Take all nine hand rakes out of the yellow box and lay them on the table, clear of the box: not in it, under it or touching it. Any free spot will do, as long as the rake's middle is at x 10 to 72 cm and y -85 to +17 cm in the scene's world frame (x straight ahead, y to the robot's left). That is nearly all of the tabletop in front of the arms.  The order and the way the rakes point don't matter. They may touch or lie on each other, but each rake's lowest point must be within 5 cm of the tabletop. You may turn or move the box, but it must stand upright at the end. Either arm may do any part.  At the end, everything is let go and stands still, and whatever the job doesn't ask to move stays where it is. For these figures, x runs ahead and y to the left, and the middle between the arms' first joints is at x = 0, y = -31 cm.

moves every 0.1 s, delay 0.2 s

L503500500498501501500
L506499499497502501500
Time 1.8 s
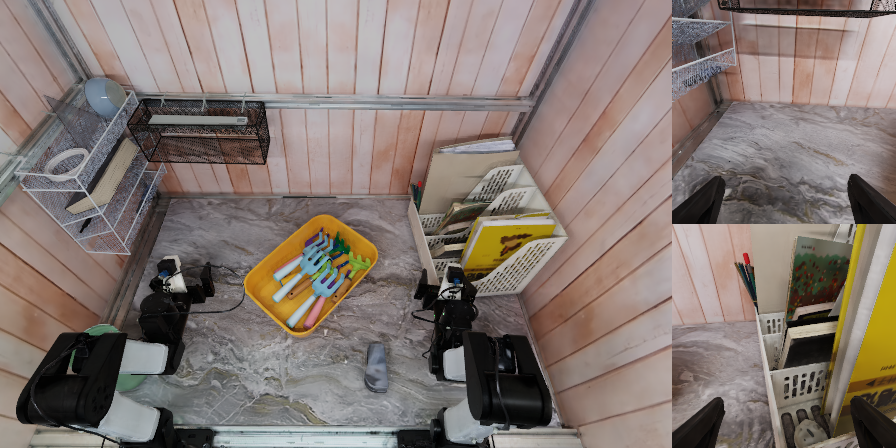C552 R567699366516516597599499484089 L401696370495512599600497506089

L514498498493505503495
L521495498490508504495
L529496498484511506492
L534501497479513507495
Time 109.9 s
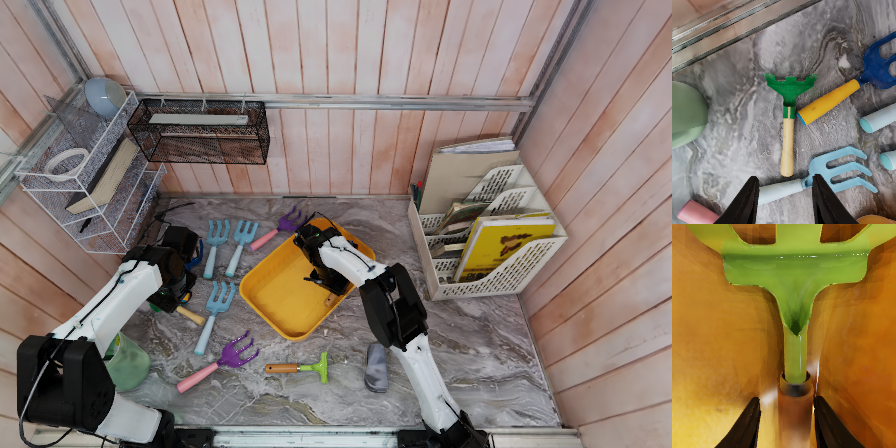C552 R498729368517598507582490444036 L394701348464592517542500591038

R504507500
R504507500
R503507500
R503507500
R503506500
R502506499
R501506499
R501506499
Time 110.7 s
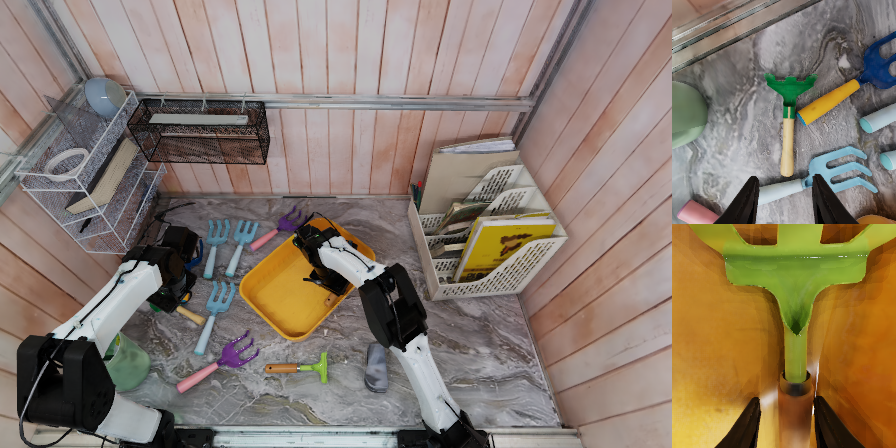C552 R498729369518598507582489444036 L394701348464592517542500591038

R501507499
R501506499
R501506499
R501507499499500499464
R501507499499500499464
R502506496497500499480
R502506496497500499480
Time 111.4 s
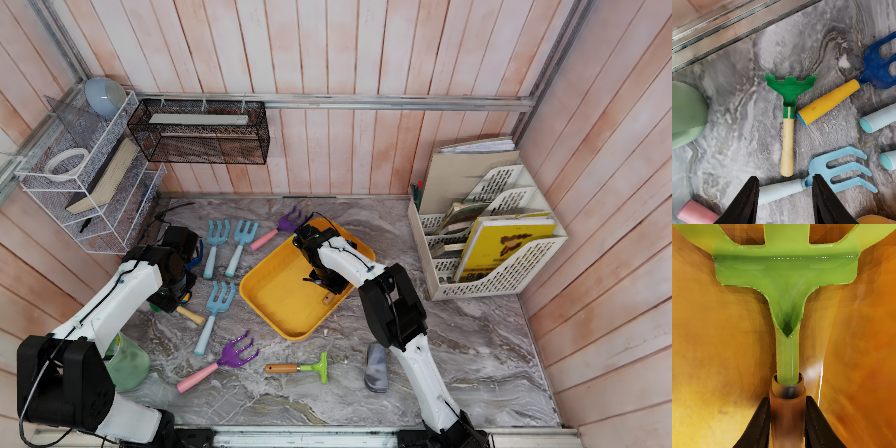C552 R498730369518598509582490444021 L394701348464592517542500591038

R502506496497500499480
R502496496
R502486496
R501466497
R501446498
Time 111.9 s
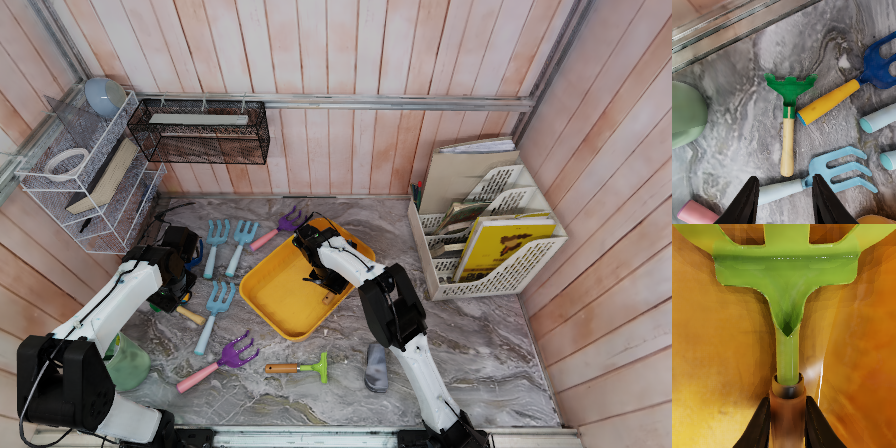C552 R498730369518598508582489444021 L394701348464592517542500591038

R501424501501500502490
R503410502503500503490
R518418490
R531431479
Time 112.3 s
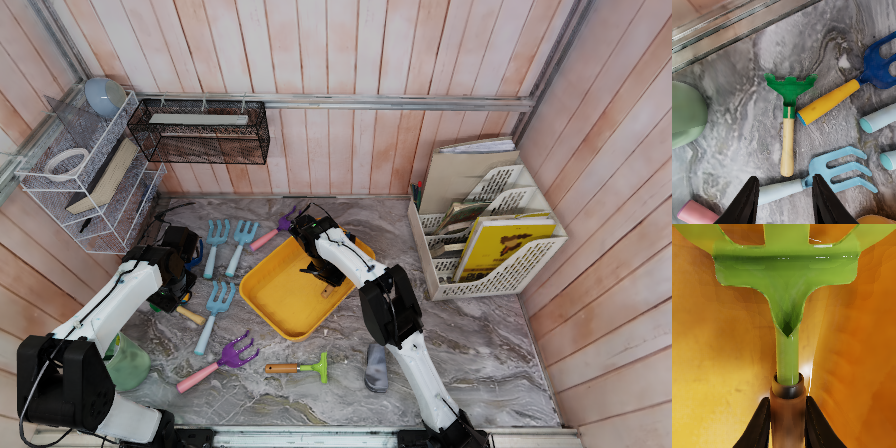C552 R498722371520598506582487444021 L394701348464592517542500591038

R534452473496500500490
R525455479
R511459488503499505490
R504463491504498505490
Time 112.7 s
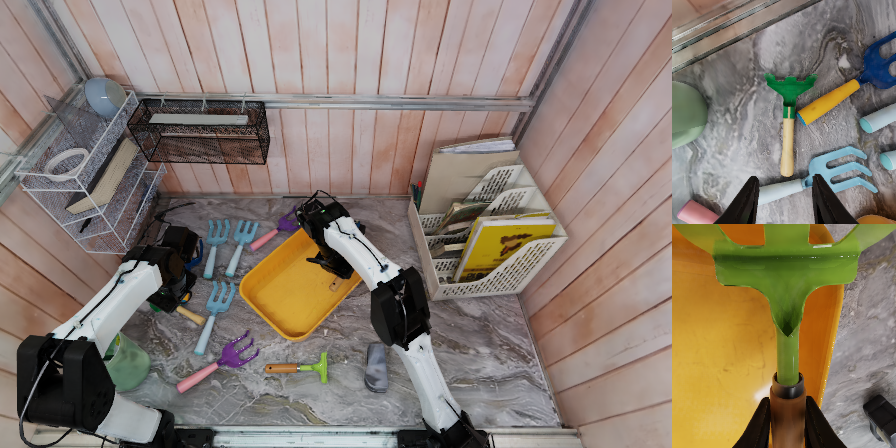C552 R504709369522597504581484443021 L394701348464592517542500591038

R500467494504498505490
R499468494504498505490
R499467494505499505490
R499467494505499506490
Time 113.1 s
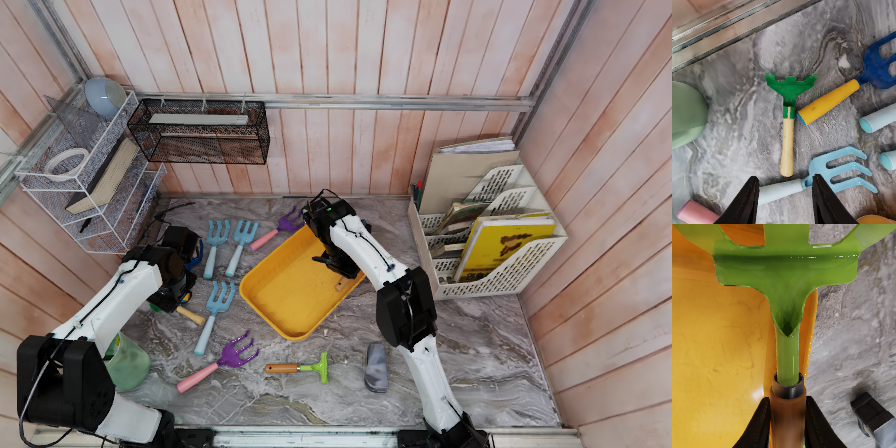C552 R507706367523597503580483443021 L394701348464592517542500591038

R499469495505499505490
R498475496504499505490
R497485497502499503490
R496495499
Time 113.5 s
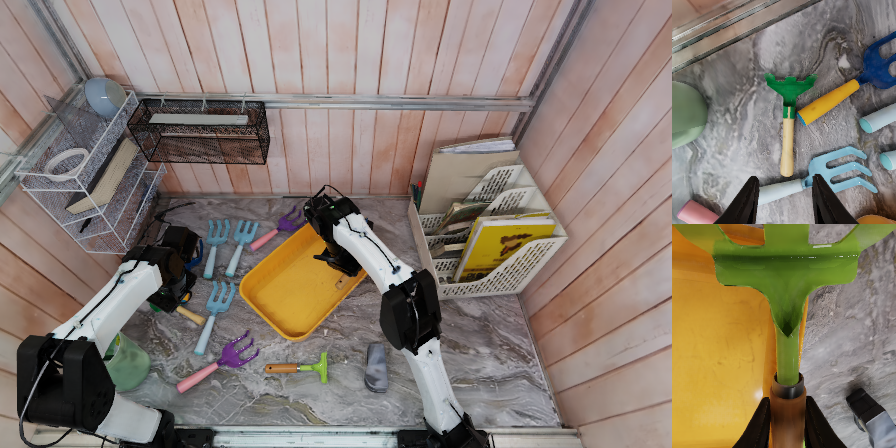C552 R508702367521598505581486443021 L394701348464592517542500591038

R496501499
R496501501
R497501502
R498501502
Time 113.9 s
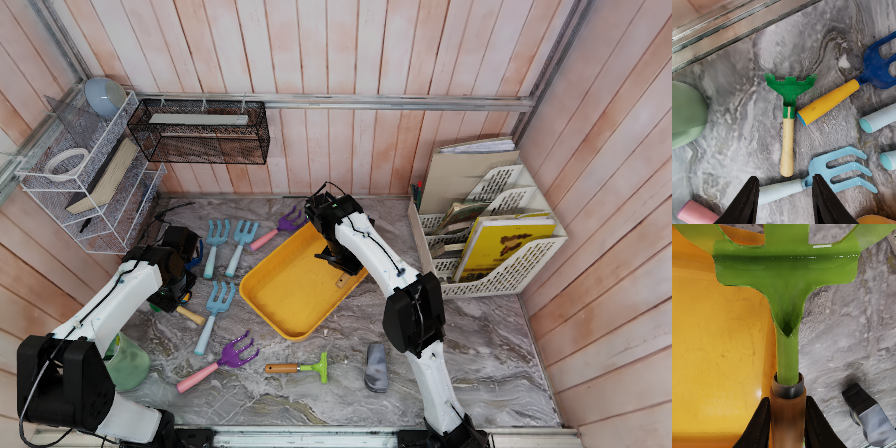C552 R508698365519598507581488443021 L394701348464592517542500591038

R498501502
R499501502
R499501502
R499502502
R499502502
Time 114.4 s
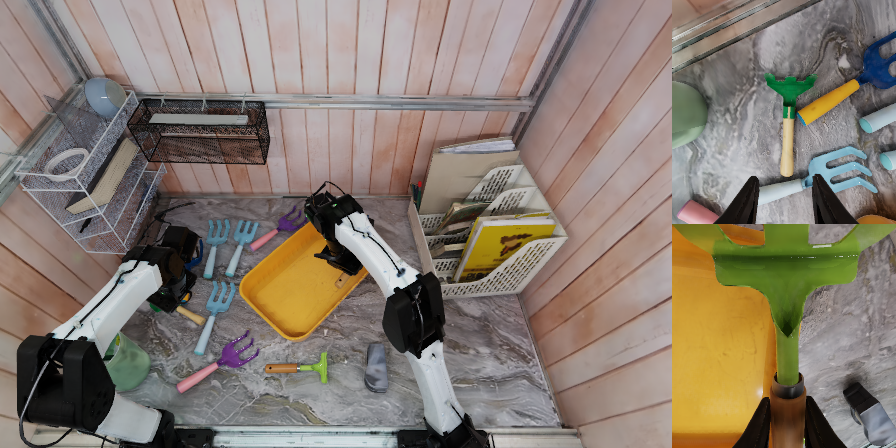C552 R507698365519598507582489443021 L394701348464592517542500591038

R499502502
R499502501
R500503500
R500504500
R500504500
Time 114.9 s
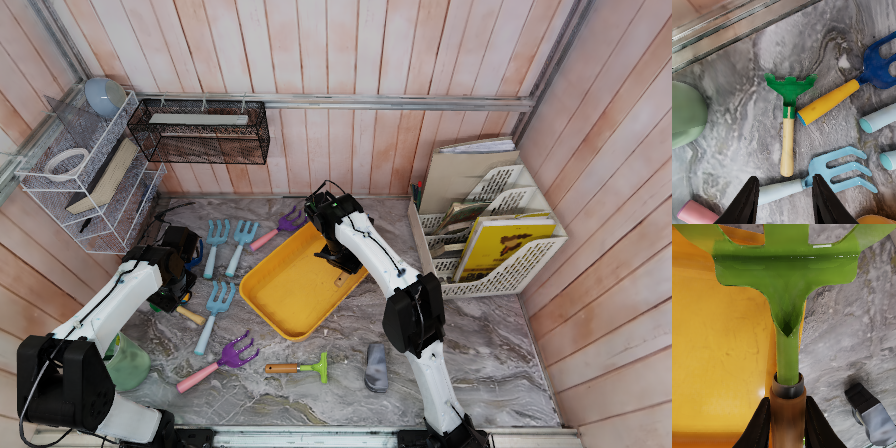C552 R507697366518598508582490443021 L394701348464592517542500591038

R504503498
R508503496499498499490
R520502490500495498490
R531496485502493498490
R546484481507489499490
R556474482511487501490
R561481483512485500490
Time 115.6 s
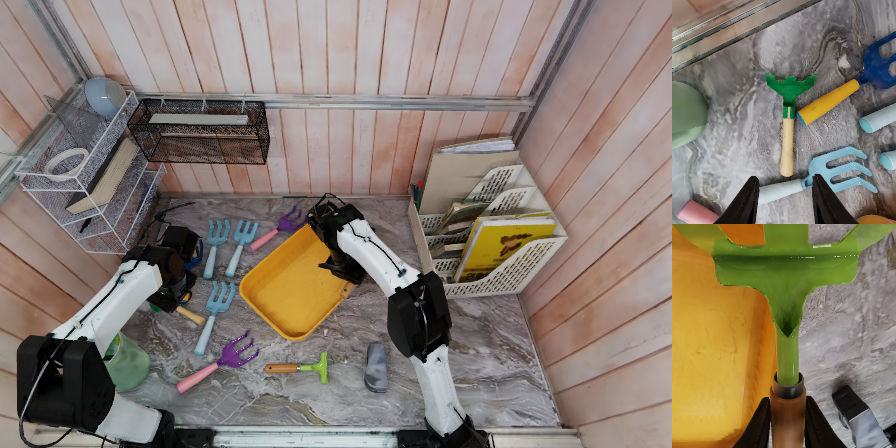C552 R510703361521598503584483448021 L394701348464592517542500591038

R559493486512484499490
R539524494509487498490
R521548502506490499490
R506561510505494500490
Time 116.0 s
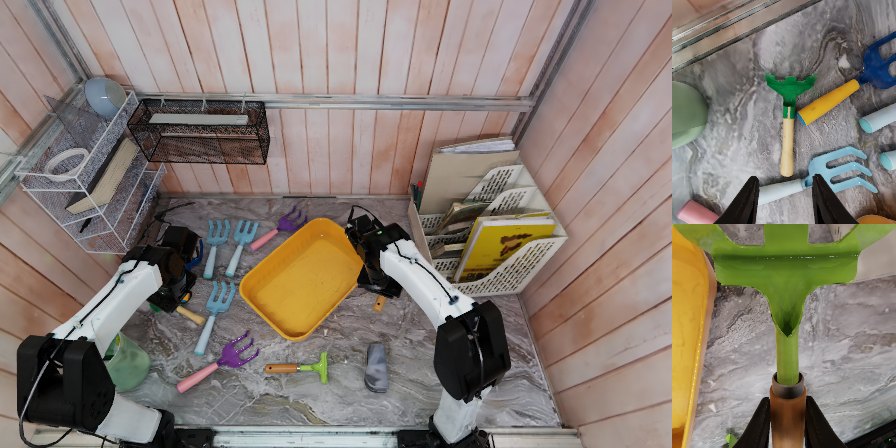C552 R528699351519598511590487457021 L394701348464592517542500591038

R500563513505497501490
R498553515505499502490
R498544514505500502490
R498529513506500502490
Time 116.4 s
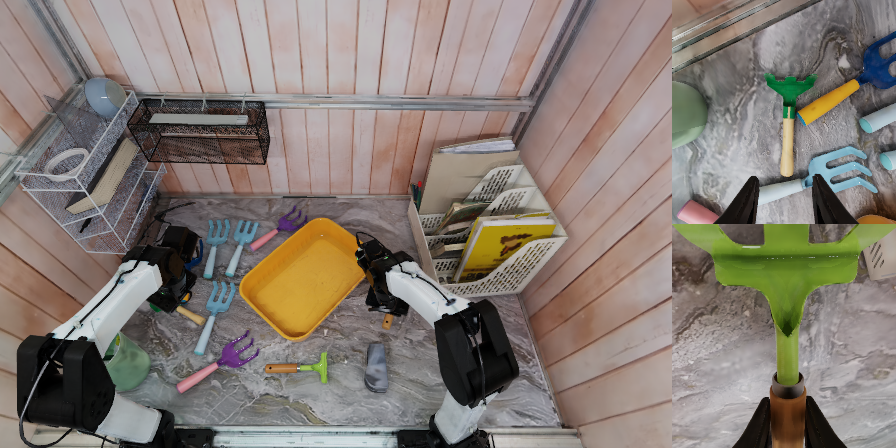C552 R534719348520597511592485465021 L394701348464592517542500591038

R500520510505500502490
R501512507504500502490
R502508505
R503506502
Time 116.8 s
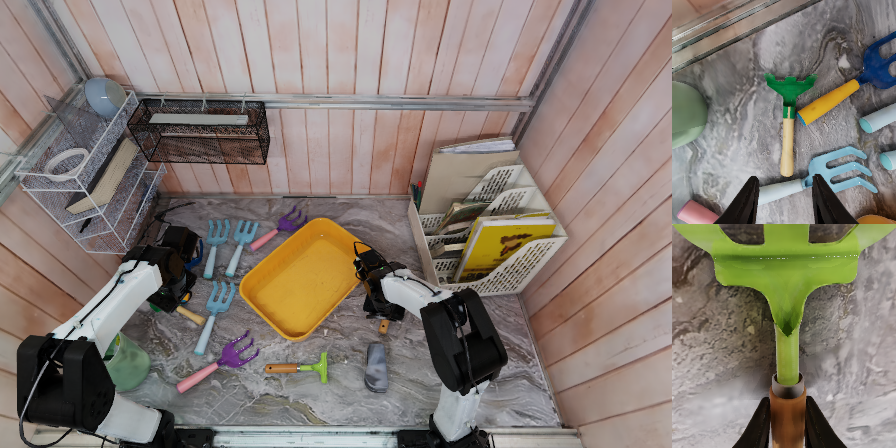C552 R533728350519597515593487466021 L394701348464592517542500591038

R504506500
R505505498499501500504
R505503498
R505503497499501500522
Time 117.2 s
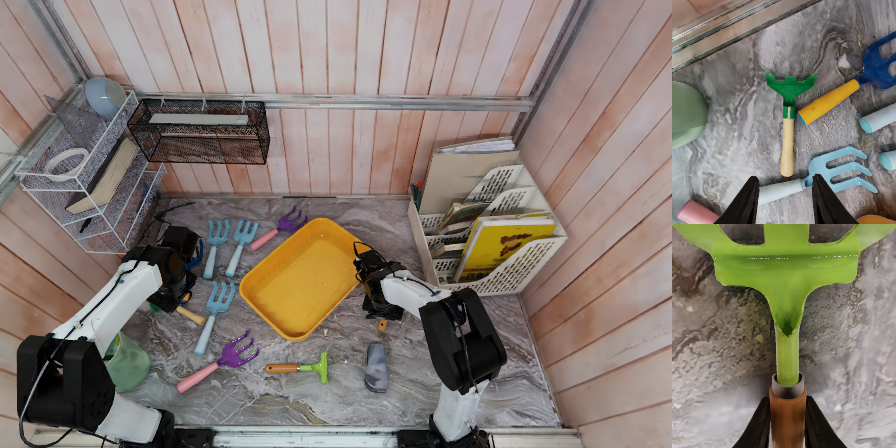C552 R532729351518597517593489466021 L394701348464592517542500591038

R505503498499501500521
R505503498499501500514
R505503498
R505503498
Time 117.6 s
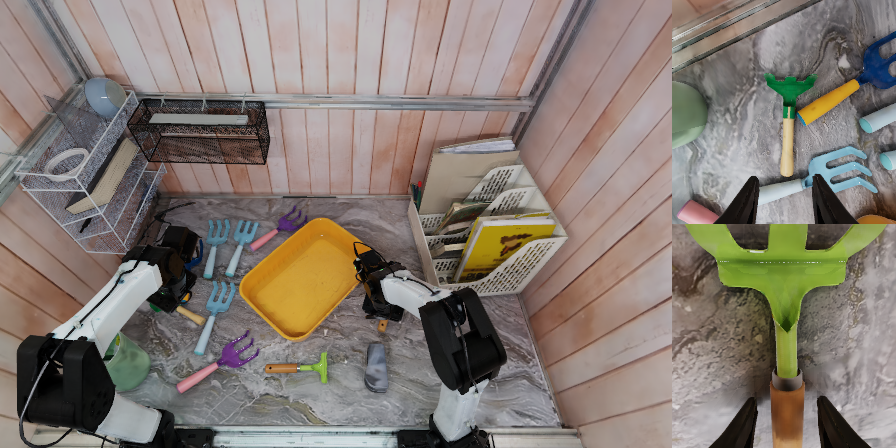C552 R532729351518597517593489466041 L394701348464592517542500591038

R504503497
R502502497
R501501498
hold
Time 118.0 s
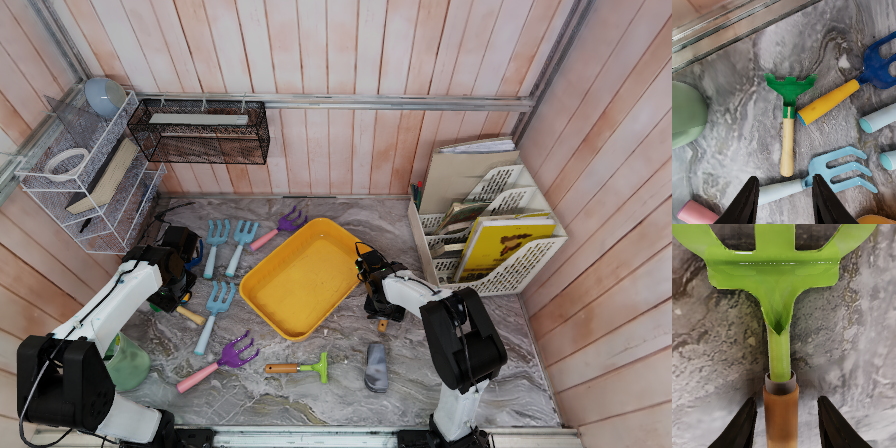C552 R533730351518597516593488465042 L394701348464592517542500591038

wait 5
R500492499
R500483499
R500461499
R500439500
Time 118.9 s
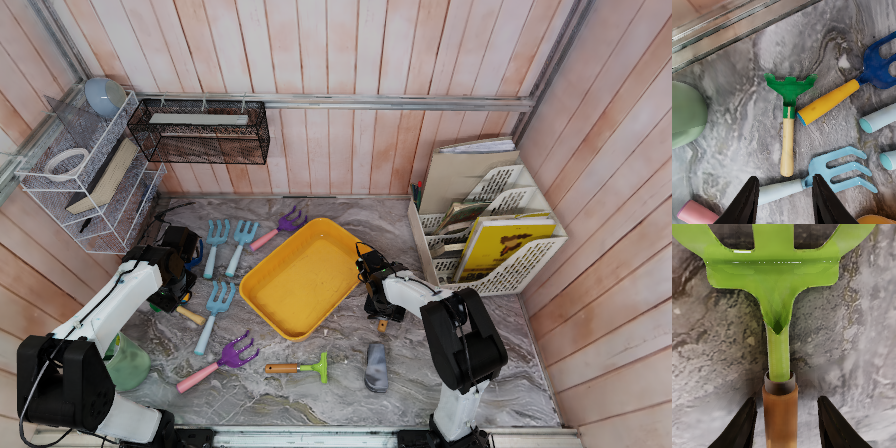C552 R534730351518597517593489465042 L394701348464592517542500591038

R498426505
R499425504503500500500
R502444497
R503461493
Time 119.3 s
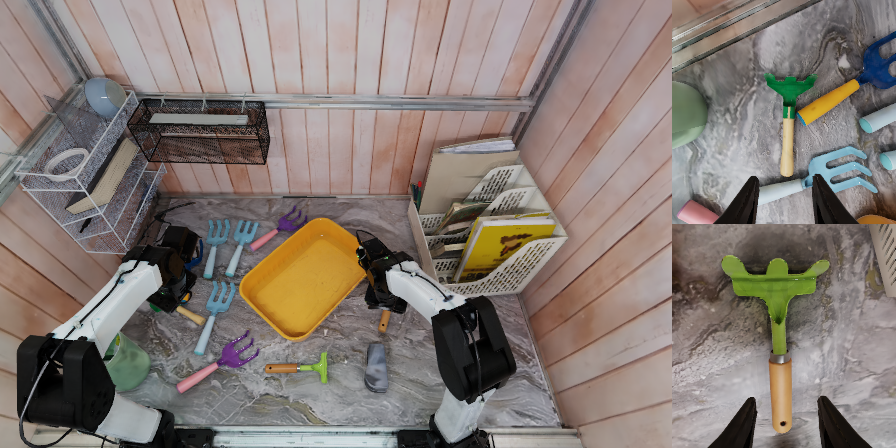C552 R533716352517597517593490465042 L394701348464592517542500591038

R504476493
R503481496
R501484500
R499484503504501500500
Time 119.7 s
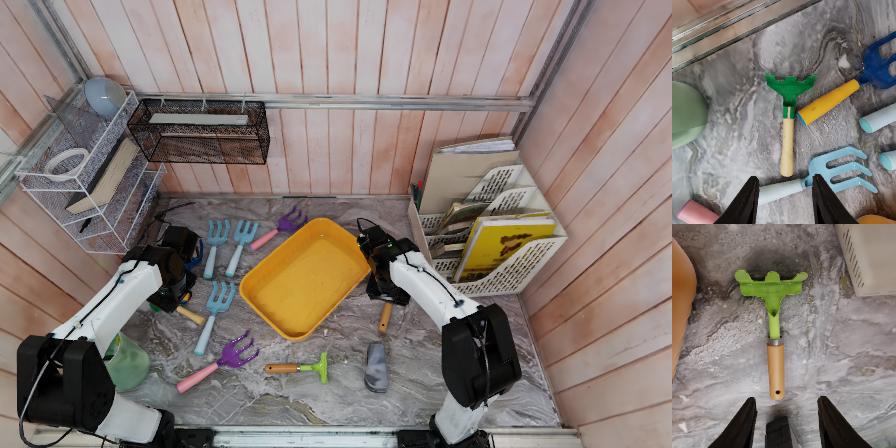C552 R533707351518597514593488465042 L394701348464592517542500591038

R499484505504501501500
R499484506505501501500
R499485506504501501500
R499490503503500500500
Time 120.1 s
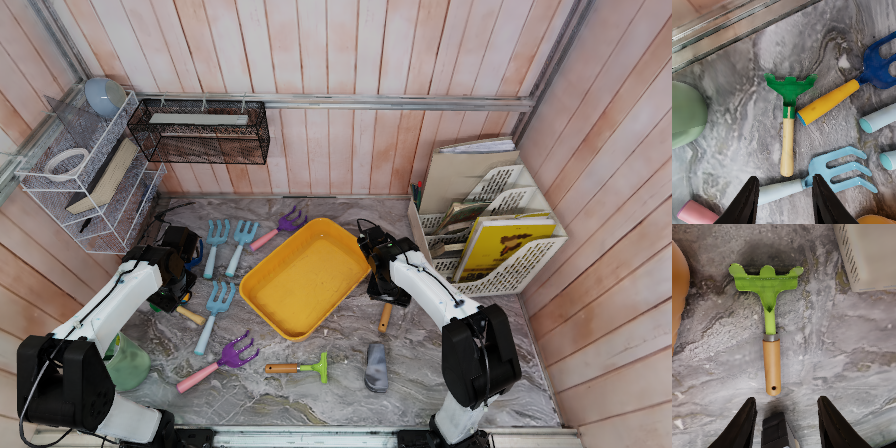C552 R534706350519597513593487465042 L394701348464592517542500591038

R501495502
hold
hold
hold
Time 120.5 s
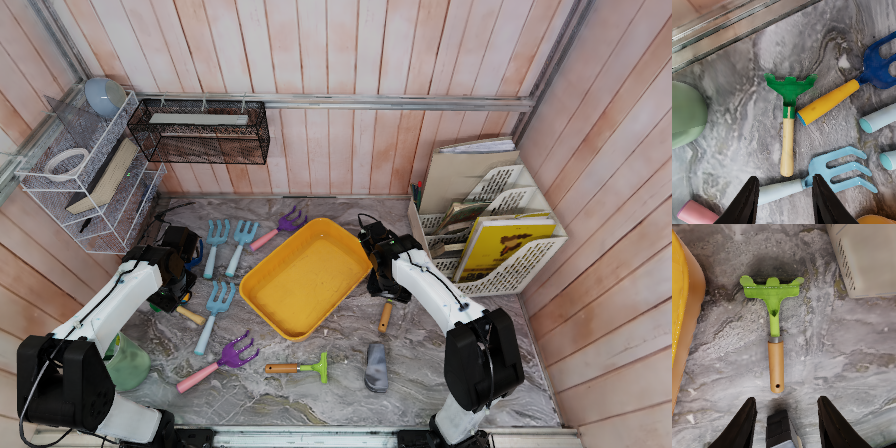C552 R533703351518597515593489465042 L394701348464592517542500591038

hold
hold
hold
hold
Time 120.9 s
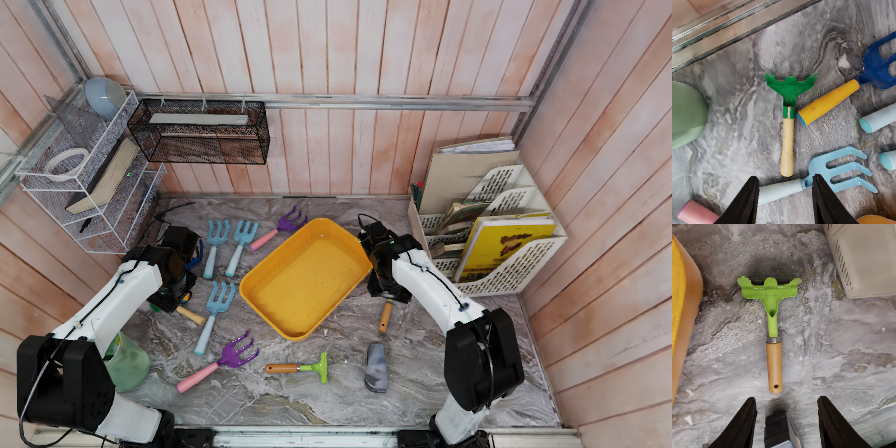C552 R534703351519597516593488465042 L394701348464592517542500591038

hold
hold
hold
hold
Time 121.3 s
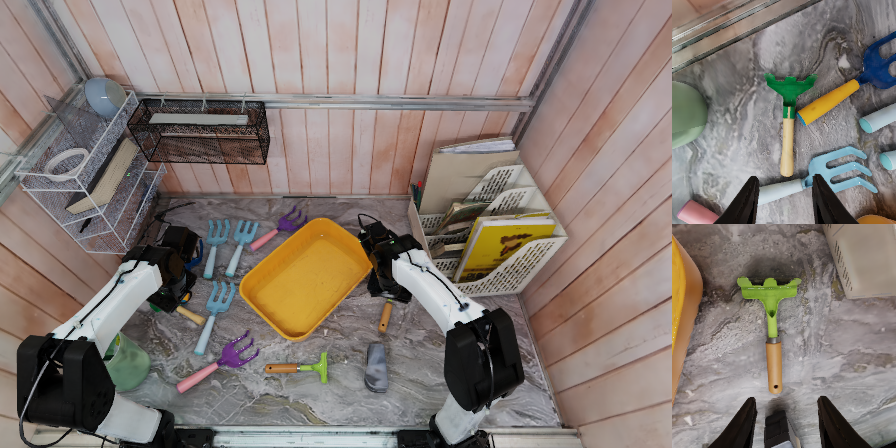C552 R534703351519597516593488465042 L394701348464592517542500591038

hold
hold
hold
hold
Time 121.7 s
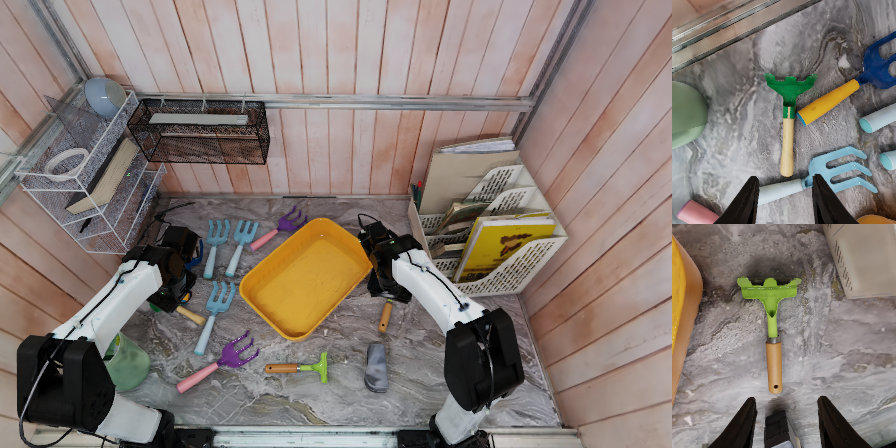C552 R534703351519597516593488465042 L394701348464592517542500591038

hold
hold
hold
hold
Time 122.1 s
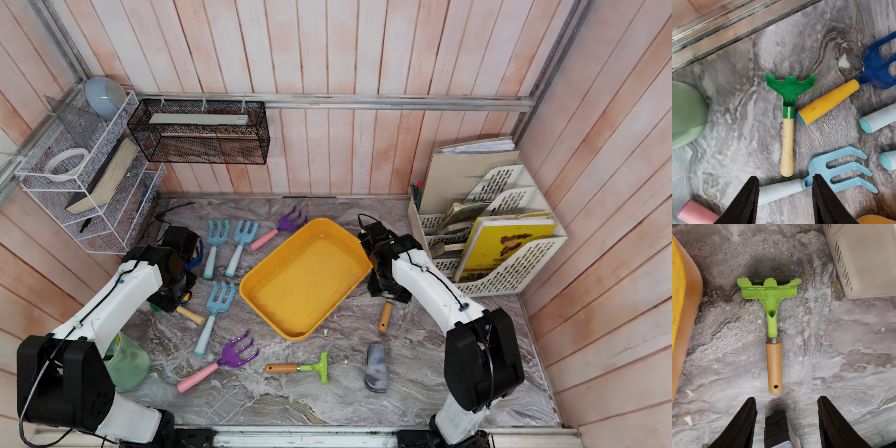C552 R534703351519597516593488465042 L394701348464592517542500591038

done
